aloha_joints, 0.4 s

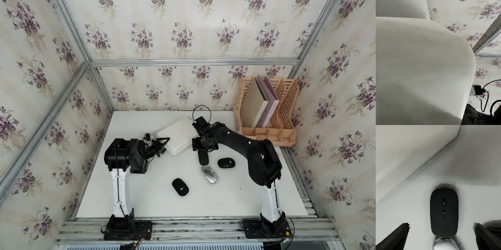R joints 35 121 96 -51 6 31, 386 -44 84, 28 7 -96, 7 -100 -6, 84. L joints -3 132 45 78 47 -83, 446 156 58, 63 -77 -10, 7 -8 99, 40. Camera -127 49 895, 64 -1 -77, -1 -100 0
[-0.049, 2.306, 0.786, 1.363, 0.827, -1.453, 0.44, 0.613, 2.111, 1.684, -0.886, 0.105, 0.546, 0.93]

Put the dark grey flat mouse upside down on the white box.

[-0.051, 2.305, 0.781, 1.353, 0.820, -1.452, 0.31, 0.618, 2.158, 1.713, -0.919, 0.130, 0.546, 0.95]
